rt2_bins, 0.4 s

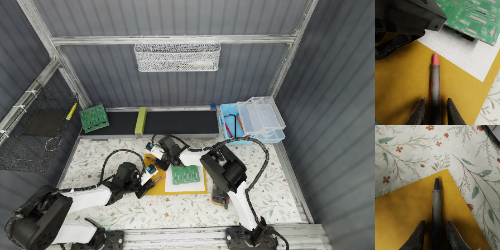R 354 97 23, 29 61 -74, 91 -42 0, 25. L 235 119 24, 39 -55 -74, -82 -57 0, 25. Camera -118 -56 891, 63 -1 -78, -3 -100 -1

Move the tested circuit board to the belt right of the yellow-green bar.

0 123 121 148 114 136 126 181 104 144 141 140 150 123 181
